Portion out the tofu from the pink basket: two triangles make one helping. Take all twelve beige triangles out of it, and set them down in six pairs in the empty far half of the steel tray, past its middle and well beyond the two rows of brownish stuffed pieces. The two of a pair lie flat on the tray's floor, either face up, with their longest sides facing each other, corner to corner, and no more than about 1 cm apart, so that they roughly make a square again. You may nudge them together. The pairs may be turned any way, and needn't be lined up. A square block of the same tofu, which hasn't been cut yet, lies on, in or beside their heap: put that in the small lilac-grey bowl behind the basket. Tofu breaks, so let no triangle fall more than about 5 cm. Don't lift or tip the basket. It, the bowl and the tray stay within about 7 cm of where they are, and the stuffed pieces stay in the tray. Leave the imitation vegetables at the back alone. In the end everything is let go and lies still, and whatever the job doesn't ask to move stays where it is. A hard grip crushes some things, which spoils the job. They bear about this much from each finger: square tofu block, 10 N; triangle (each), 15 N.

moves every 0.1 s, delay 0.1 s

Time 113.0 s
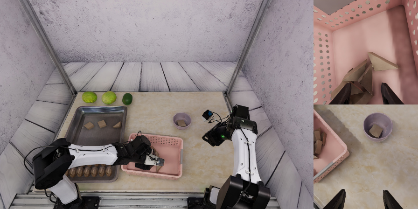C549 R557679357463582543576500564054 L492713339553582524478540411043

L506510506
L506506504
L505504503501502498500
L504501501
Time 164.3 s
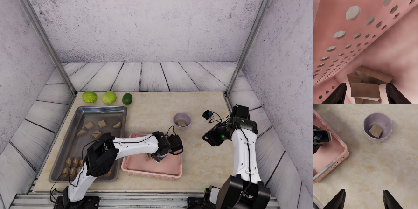C549 R557679357463582543577500564055 L492716355478586546559549435057

L500497500
L500497500
L501497500
L501496500
L501497499
L501497499
L501497500
L501497500500501500479
L501497499500501500479
L501498500500501500488
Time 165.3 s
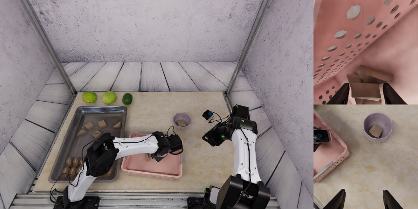C549 R557679357463582543577500564055 L492716355478586546559549435043

L500498500
L500499499
L500499500
L500496499
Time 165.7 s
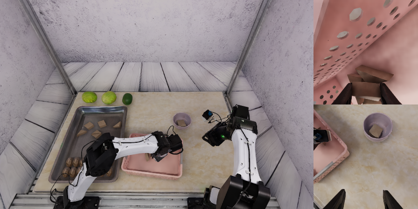C549 R557679357463582543577500564055 L492716355479586546558549435038

L500493499500500499500
L500481500504500495500
L501470500507500491500
L501468500508500489500
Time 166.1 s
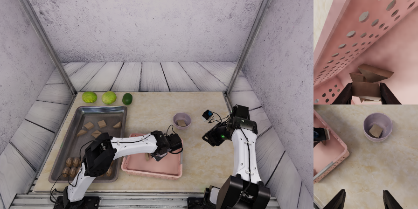C549 R557679357463582543577500564055 L491713355481586547559548435038

L504472502509500489500
L505486503506499493500
L504498503504499497500
L504505502
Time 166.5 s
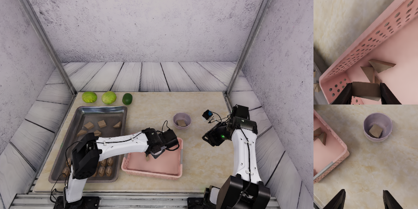C549 R557679357463582543577500564055 L491703355489585552564546438038

L503505502
L502505502
L502505502
L502506501
